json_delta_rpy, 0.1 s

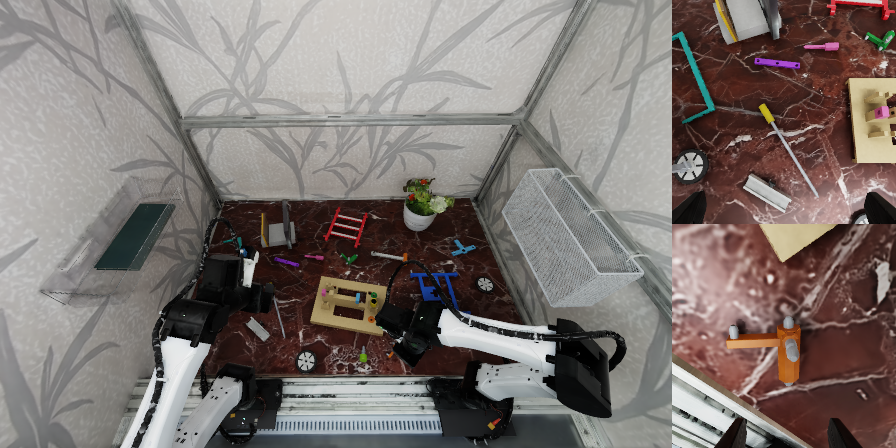R 99 -148 66, 5 -5 -100, 74 -67 7, 47. L 208 267 233, 61 -11 -78, -18 -98 -1, 93. Camera -119 46 888, 64 1 -77, 0 -100 -1

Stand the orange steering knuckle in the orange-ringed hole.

{"right": {"position": {"x": 0.2, "y": -1.4, "z": -4.1}, "rotation": {"roll": 0.2, "pitch": 0.2, "yaw": 0.1}, "grip": 0.50}}
